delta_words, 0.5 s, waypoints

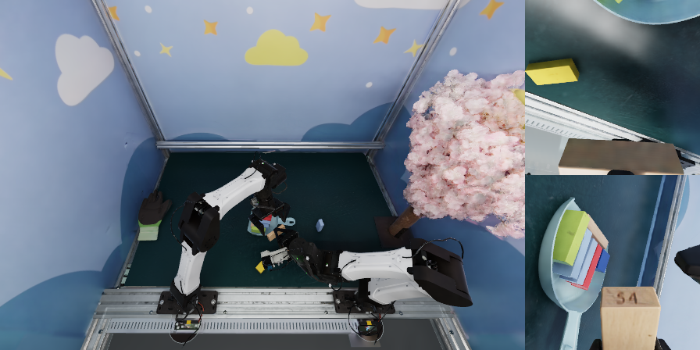R 64 744 336, -51 42 75, -25 -91 34, 24. L 46 720 356, 24 90 -36, 82 1 57, 92. Camera 869, 1 77 64, 100 -1 0

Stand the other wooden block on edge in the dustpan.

R down 1 near 1 tipaway 0 close 10 L right 8 down 13 near 5 tipaway 0 open 1
